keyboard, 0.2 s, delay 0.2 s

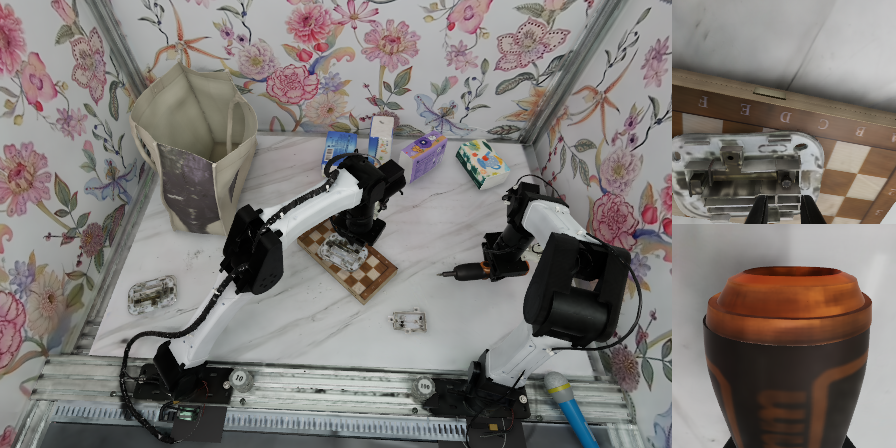R 375 813 411, 0 100 -1, 10 -1 -99, 39. L 54 781 465, 0 100 1, 84 0 -54, 20. Camera 859, 0 83 55, 100 0 0

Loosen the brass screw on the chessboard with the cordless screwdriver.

R> f8 s4 k1 x39 L> a1 f5 s1 x1
